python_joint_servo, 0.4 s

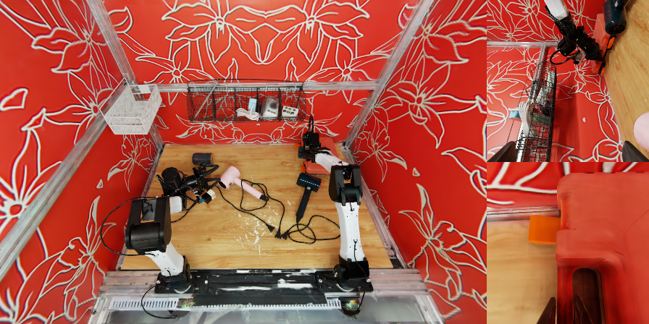R joints 4 144 116 -18 5 7, 643 -282 41, 70 -6 -71, -9 -100 0, 13. L joints 6 96 38 58 72 89, 369 185 210, 42 -91 -1, -1 0 -100, 85. Camera -137 68 877, 65 0 -76, -1 -100 -1
right.servo_j([0.071, 2.513, 2.022, -0.316, 0.096, 0.117])
right.gripper.move(0.013)
left.servo_j([0.110, 1.674, 0.658, 1.006, 1.263, 1.556])
left.gripper.move(0.085)

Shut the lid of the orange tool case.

right.servo_j([-0.043, 2.411, 1.850, -0.258, -0.114, -0.091])
right.gripper.move(0.010)
